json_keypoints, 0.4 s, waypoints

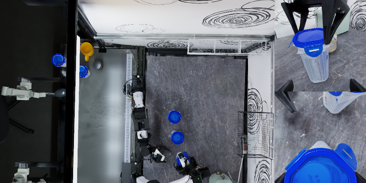R 313 -161 148, -19 30 -94, 86 51 -1, 86. L 206 -135 118, 92 -37 -12, -38 -92 -9, 81. Camera 23 256 2016, -1 2 -100, 100 2 -1
{"right": {"points": [335.1, -196.2, 260.1, 267.1, -187.6, 148.3, 357.9, -133.4, 147.3]}, "left": {"points": [95.3, -91.1, 132.4, 186.7, -181.7, 113.0, 225.0, -89.0, 122.5]}}

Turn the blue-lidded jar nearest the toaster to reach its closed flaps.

{"right": {"points": [335.3, -196.5, 260.4, 263.3, -190.4, 148.8, 361.6, -131.6, 147.4]}, "left": {"points": [95.3, -91.1, 132.4, 186.9, -181.3, 113.1, 224.9, -89.4, 122.5]}}
